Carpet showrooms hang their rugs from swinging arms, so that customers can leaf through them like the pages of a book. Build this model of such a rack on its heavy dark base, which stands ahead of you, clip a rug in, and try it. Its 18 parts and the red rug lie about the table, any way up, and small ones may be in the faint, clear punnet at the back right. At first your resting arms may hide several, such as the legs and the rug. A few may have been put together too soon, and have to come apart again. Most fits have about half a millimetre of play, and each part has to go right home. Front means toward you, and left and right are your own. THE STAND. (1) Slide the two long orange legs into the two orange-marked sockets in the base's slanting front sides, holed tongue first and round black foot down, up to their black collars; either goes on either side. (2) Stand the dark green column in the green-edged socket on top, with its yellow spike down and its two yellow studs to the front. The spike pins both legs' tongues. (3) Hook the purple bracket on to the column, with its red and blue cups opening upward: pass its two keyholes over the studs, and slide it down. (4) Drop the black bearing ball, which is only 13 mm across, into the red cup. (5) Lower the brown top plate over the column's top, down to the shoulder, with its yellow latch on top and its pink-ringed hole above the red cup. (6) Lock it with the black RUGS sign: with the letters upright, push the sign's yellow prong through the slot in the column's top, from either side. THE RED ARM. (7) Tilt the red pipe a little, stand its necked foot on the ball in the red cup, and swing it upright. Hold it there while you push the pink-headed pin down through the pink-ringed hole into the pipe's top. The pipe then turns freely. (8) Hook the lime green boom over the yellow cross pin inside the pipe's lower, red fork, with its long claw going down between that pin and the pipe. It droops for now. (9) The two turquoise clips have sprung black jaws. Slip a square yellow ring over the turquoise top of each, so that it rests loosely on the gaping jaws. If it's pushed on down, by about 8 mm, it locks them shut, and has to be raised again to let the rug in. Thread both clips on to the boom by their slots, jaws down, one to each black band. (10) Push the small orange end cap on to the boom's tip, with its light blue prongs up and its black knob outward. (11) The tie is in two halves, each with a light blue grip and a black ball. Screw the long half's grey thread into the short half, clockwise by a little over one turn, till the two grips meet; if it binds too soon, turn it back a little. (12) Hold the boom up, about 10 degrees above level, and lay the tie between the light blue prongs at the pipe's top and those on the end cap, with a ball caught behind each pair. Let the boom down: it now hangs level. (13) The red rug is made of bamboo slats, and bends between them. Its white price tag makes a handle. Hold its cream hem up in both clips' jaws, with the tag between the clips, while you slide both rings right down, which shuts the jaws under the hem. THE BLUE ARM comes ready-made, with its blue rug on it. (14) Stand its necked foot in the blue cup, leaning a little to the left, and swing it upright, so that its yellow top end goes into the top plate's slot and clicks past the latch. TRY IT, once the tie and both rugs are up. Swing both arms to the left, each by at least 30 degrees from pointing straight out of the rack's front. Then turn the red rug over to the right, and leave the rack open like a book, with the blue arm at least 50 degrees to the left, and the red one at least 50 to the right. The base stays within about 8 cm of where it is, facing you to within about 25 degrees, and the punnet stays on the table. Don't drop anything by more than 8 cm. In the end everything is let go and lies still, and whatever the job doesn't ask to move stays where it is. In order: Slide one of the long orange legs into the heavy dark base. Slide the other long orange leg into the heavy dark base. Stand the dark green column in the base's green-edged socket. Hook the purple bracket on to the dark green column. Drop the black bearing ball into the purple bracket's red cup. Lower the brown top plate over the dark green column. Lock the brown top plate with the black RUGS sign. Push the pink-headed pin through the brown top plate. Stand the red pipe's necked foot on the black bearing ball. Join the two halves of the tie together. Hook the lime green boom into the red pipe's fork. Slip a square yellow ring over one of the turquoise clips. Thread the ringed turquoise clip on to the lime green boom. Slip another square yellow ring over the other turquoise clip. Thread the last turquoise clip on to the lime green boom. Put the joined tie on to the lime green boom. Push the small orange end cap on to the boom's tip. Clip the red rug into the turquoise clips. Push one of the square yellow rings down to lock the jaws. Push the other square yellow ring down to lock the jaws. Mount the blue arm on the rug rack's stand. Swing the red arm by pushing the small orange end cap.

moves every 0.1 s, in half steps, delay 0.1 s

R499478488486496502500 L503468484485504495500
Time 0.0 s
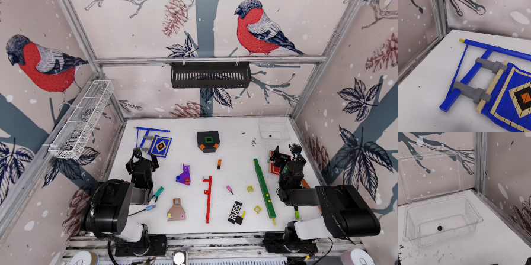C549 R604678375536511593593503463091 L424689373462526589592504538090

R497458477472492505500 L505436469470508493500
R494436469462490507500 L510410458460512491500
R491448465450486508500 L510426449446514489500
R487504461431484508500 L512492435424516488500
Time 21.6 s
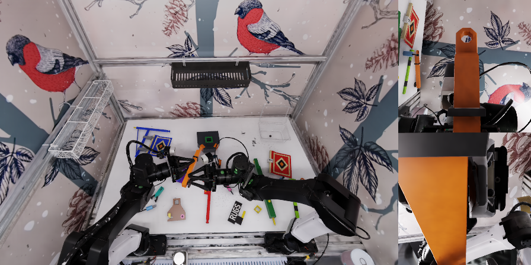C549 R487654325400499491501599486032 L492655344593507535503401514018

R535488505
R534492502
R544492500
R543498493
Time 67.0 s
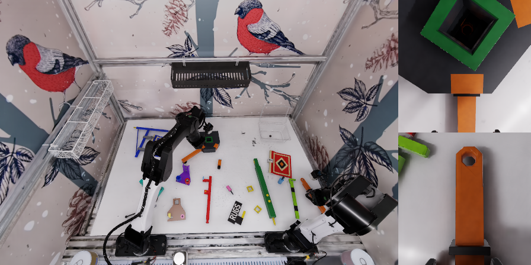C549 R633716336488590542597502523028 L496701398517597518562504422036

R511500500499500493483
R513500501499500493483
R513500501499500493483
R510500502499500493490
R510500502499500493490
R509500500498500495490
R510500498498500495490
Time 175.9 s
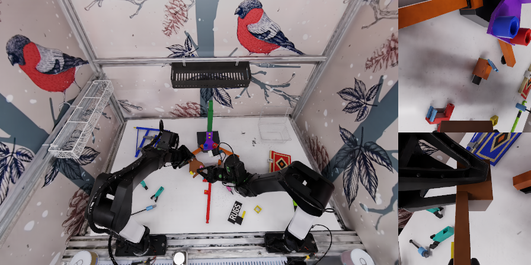C549 R495689353411532533546569557008 L488687368558574535568433529034

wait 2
L503498499498500499514
L503498499498500499514
L503498499498500499513
hold
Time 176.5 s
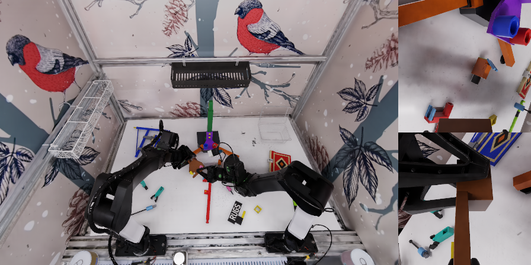C549 R495689353411532533546568557008 L488687368558574534567433530046

L487484494
L474470489
L465444486504504500500
L459424493509506500500
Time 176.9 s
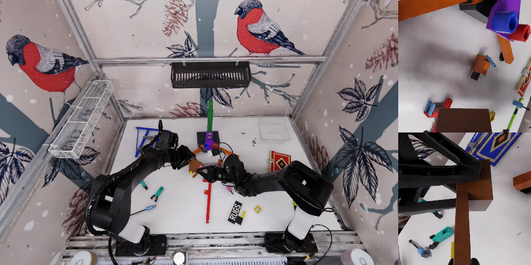C549 R495689353411532533546568557008 L487685366559573534567432531047

L467434496509506500500
L484436510512510497500
L495440520513514495500
L500432533517514492500
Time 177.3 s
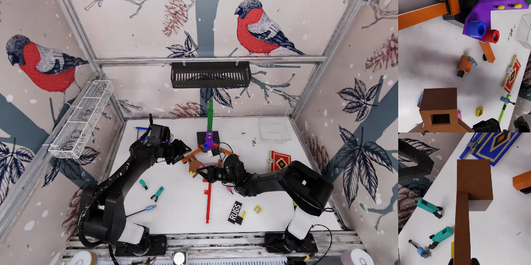C549 R495689353411532533546568557008 L483673367562569538565428525047

L500450529514512493500
L504458530513512495500
L505458533514514493500
L504442544518514490500
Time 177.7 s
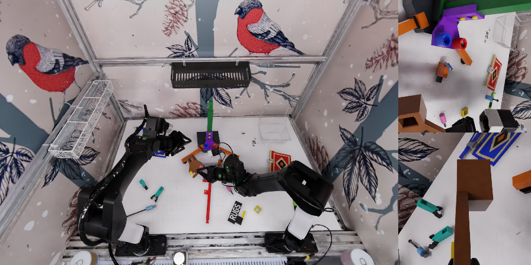C549 R495689353411532533546568557008 L484661372567562541562423515047

L501454536516512494500
R506454511495504506493 L504438544519514491500
R511410525490508513493 L508422554525516489500
R514368537487512520493 L510398570532518483500
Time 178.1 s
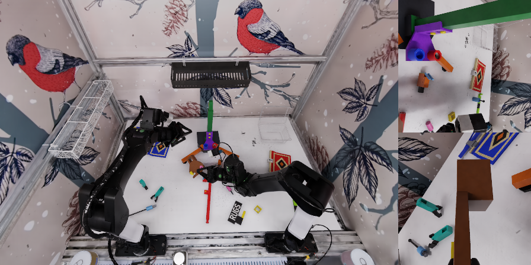C549 R496688353412533533547569555008 L485650378573553544557418504047

R514346546487514525493 L508386574535520481500
R514356541480512524493 L511384573537520481500
R515378535473510521493 L511384573538522480500
R515402531472508518493 L508426550527516488500
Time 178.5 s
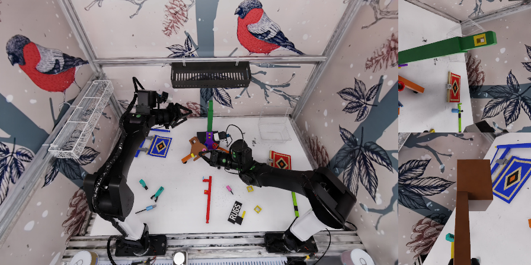C549 R498663362411521541542576551008 L487630389581537545548413485047

R514414528473508516493 L505468528516510494500
R513420525476506515493 L501502513505506498500
R507444514480502511493 L498510514
R509440515483504514493 L497510516
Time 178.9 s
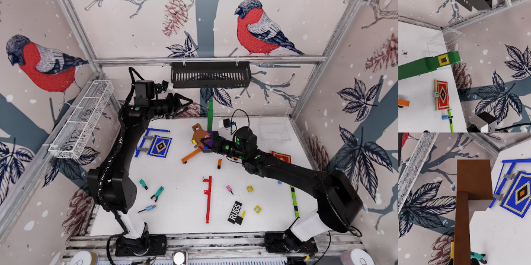C549 R500649368412518544538583541008 L488622393585529544543413476047

R511432518481506518493 L496512518
R514414528481508522493 L495510515
R512424523487506518493 L495504511
R513426525487506520493 L498496504
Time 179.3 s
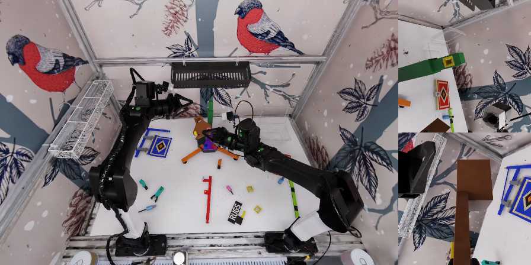C549 R502640372413516547534588533008 L488624394585530543542413476047

R513434530481508522493 L499494502
R515426540480510524493 L500496500
R517426554478514530493
R517442560473514530493
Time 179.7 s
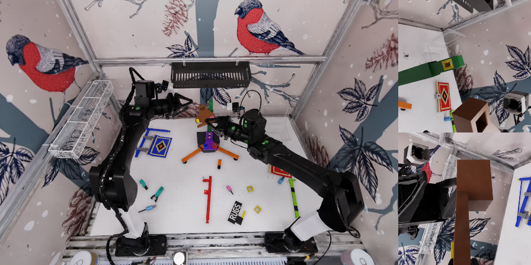C549 R505628377415508551525593527008 L487624395585529544543413474047

R511470553473512525493
R510486551472512523493
R509490548474512523493
R511488549479512523493
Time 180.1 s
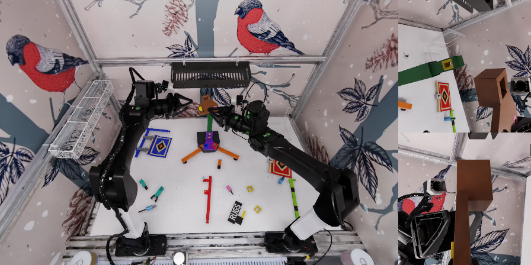C549 R507622384417504556515598515008 L487624395585529544543413474047

R513486545482512520493
R508486532491508516493
R506488527493508515493
R503492523496506514493
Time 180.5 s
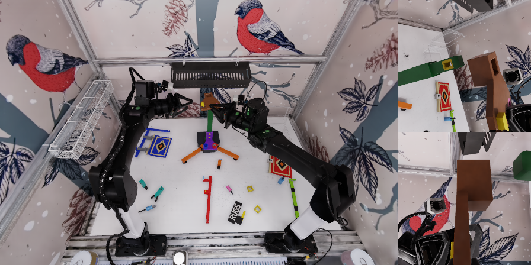C549 R509622389420504560509599506008 L487624395585529544543413474047

R504496526496506514493
R505502528496506514493
R506504527497506512493
R504506526497506512493
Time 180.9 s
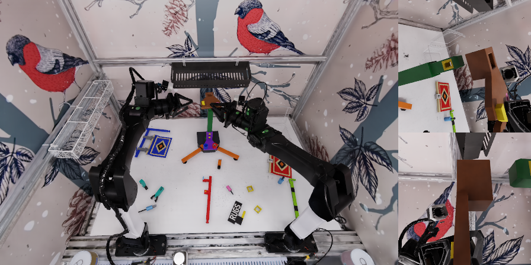C549 R510622392421502562505600503008 L487624395585529544543413474047

R502506521498506510493
R502508516499504508493
R501508513
R499510513
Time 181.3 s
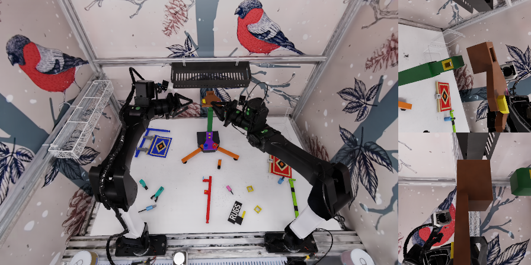C549 R510622393423500563501600502008 L487624395585529544543413474047

R499512513
R499512513
R500514511
R499508506
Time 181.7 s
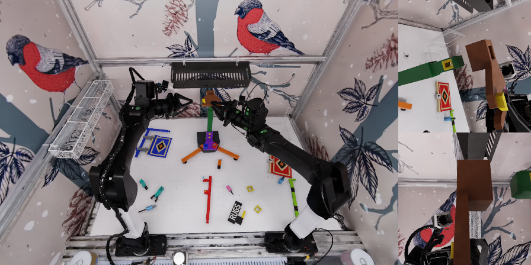C549 R510622394423499564500600502008 L487624395585529544543413474047

hold
hold
hold
hold
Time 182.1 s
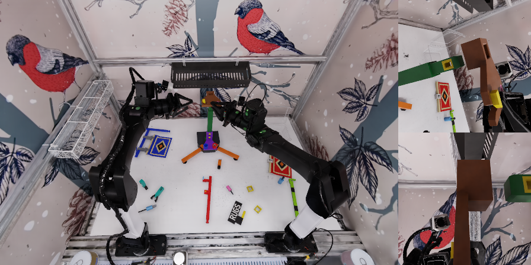C549 R510623395423499564500600501008 L487624395585529544543413474047

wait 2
R502504496
R502510495
R503516493501502498493
R503516493
R503502493
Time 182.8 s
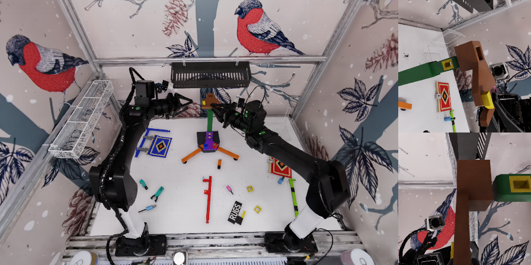C549 R510626395423500564500600500008 L487624395585529544543413474047

R503492493
R503490493
R503490493
R503492493
R503492493
R503490493
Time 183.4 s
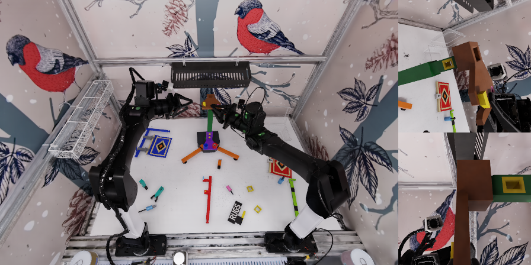C549 R510627395424500565500600501008 L487624395585529544543413474047

R503490493
R504490495
R502494496
hold
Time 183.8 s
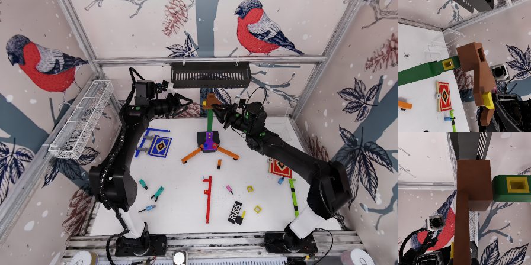C549 R511626394424499565500600502008 L487624395585529544543413474047

hold
hold
hold
hold
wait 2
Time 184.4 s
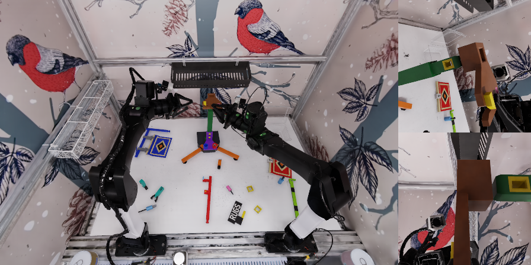C549 R511626394424499565500600502008 L487624395585529544543413474047

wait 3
R499502502
R499506502
R499508502
R499512502
R499516502
R497516501
R497514501
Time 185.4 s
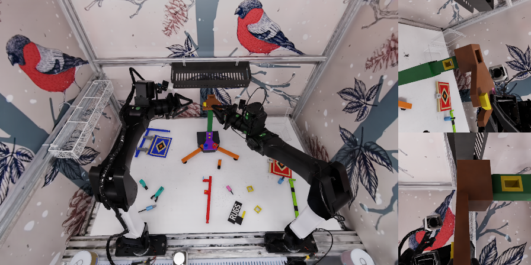C549 R511627394424500565501600501008 L487624395585529544543413475047

R497512501
R499514502
R497516503
R497518503
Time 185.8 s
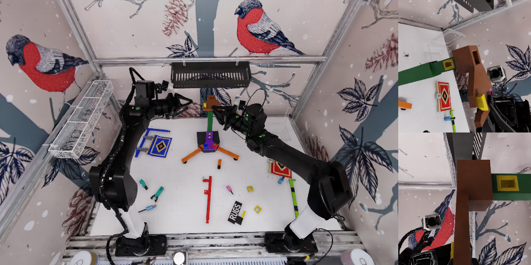C549 R511628394424499565500600502008 L487624395585529544543413475047

R497520503
R498520504
R497520503
R497518503
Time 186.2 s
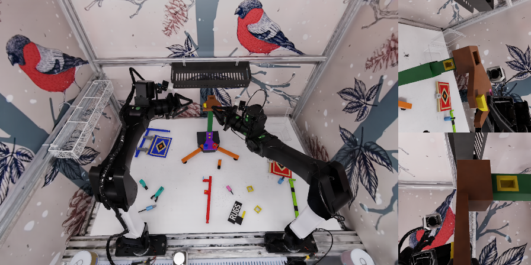C549 R511628394424498565500600503008 L487624395585529544543413475047

R497518503
R497518503
R497518503
R496518505
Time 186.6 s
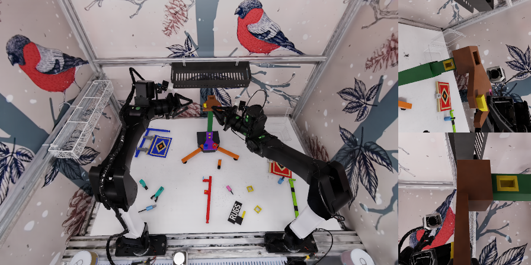C549 R511628393424498565500600503008 L487624395585529544543413475047

R498518505
R498516505
R498516505
R497514503
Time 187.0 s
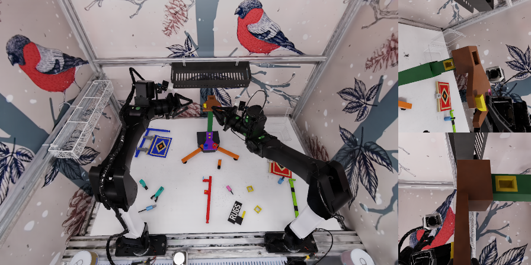C549 R511629394424498565500600503008 L487624395585529544543413475047

R499508502
hold
R500496500
R501494498
